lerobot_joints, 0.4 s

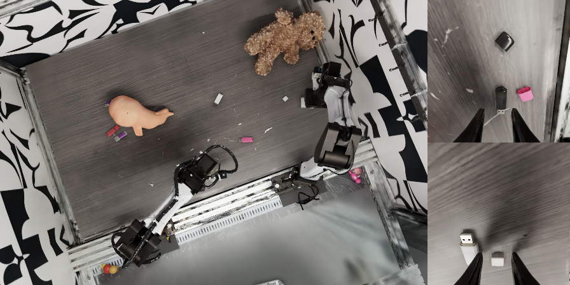R joints -32 104 64 -53 -1 -10, 254 -460 20, -3 3 -100, -37 -93 -2, 34. L joints -59 95 59 -51 -1 43, 139 62 42, 1 -1 -100, -98 22 -1, 33. Camera 172 -28 1389, 5 -1 -100, -34 -94 0
{"right_j1.pos": -32.3, "right_j2.pos": 103.9, "right_j3.pos": 64.2, "right_j4.pos": -52.7, "right_j5.pos": -0.6, "right_j6.pos": -10.2, "right_grip.pos": 37, "left_j1.pos": -59.3, "left_j2.pos": 95.2, "left_j3.pos": 59.0, "left_j4.pos": -51.0, "left_j5.pos": -0.8, "left_j6.pos": 43.1, "left_grip.pos": 37}

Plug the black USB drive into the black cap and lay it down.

{"right_j1.pos": -23.2, "right_j2.pos": 93.7, "right_j3.pos": 63.8, "right_j4.pos": -60.6, "right_j5.pos": -0.5, "right_j6.pos": -5.2, "right_grip.pos": 45, "left_j1.pos": -59.2, "left_j2.pos": 97.8, "left_j3.pos": 55.2, "left_j4.pos": -45.6, "left_j5.pos": -0.8, "left_j6.pos": 41.6, "left_grip.pos": 38}
